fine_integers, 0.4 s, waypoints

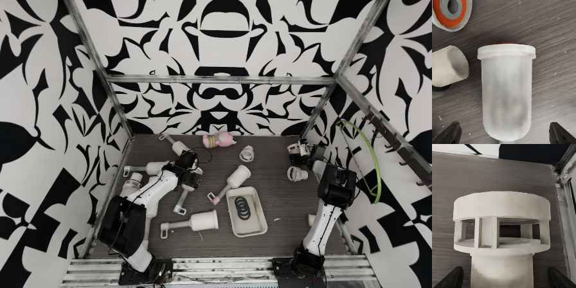R 553 -483 31, 75 -1 -66, 6 -99 9, 80. L 372 156 104, 45 -9 -89, -36 -93 -9, 82. Camera -91 66 900, 65 -5 -76, -3 -100 4
55341,-48269,3091,28126,1390,12653,7965,37231,15597,10375,-29920,5896,-7400,8205

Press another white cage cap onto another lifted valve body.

55340,-48269,3091,28126,1392,12653,7980,38291,15165,10406,-29831,5941,-7840,8181
